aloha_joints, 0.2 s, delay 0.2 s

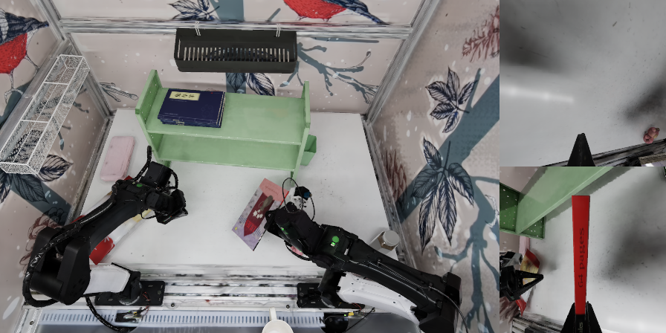R joints 60 44 39 -34 19 72, 185 -111 191, 65 44 -62, -11 -75 -65, 4. L joints -20 75 45 -40 20 -48, 238 160 84, 17 -42 -89, 39 -80 45, 0. Camera -163 -42 978, 55 -1 -84, 1 -100 2
[-0.349, 1.314, 0.788, -0.700, 0.354, -0.846, 0.00, 1.042, 0.774, 0.677, -0.597, 0.340, 1.250, 0.05]

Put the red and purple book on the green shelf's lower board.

[0.164, 0.986, 0.736, -0.730, 0.306, -1.159, 0.00, 1.259, 1.221, 0.702, 0.115, 0.751, 1.548, 0.00]
